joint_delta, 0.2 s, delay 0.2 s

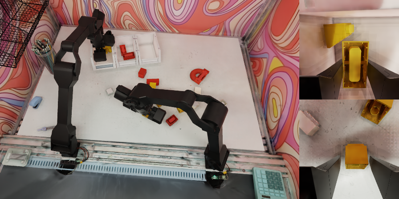R joints 64 112 77 -55 16 88, 195 -4 27, 25 -11 -96, -40 -92 0, 43. L joints -5 141 126 -60 -5 72, 539 277 36, 27 7 -96, -93 -23 -28, 27. Camera -159 -29 811, 47 2 -88, 8 -100 2

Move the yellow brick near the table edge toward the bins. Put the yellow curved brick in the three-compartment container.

R500500500500500500501 L502512504500503504515
